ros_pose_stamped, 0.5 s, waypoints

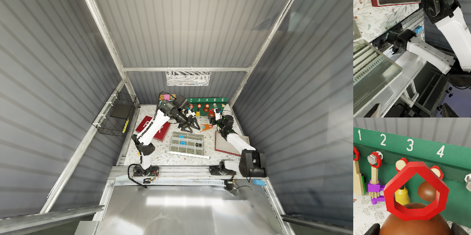R 401 -258 216, 92 31 -23, 34 -94 8, 67. L 165 -57 368, -33 -73 -60, -17 -58 80, 62. Camera -147 49 897, 61 1 -79, -1 -100 -2
right_pose: {position: {x: 0.4006, y: -0.2576, z: 0.2159}, orientation: {x: -0.769, y: -0.159, z: -0.615, w: 0.075}}
right_gripper: {position: 0.0667}
left_pose: {position: {x: 0.1649, y: -0.0566, z: 0.3678}, orientation: {x: 0.882, y: -0.150, z: -0.113, w: 0.431}}
left_gripper: {position: 0.0617}

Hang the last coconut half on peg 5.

right_pose: {position: {x: 0.4522, y: -0.3060, z: 0.1911}, orientation: {x: -0.843, y: -0.045, z: -0.536, w: 0.017}}
right_gripper: {position: 0.0256}
left_pose: {position: {x: 0.1483, y: -0.0550, z: 0.3674}, orientation: {x: 0.860, y: -0.282, z: 0.004, w: 0.425}}
left_gripper: {position: 0.0620}
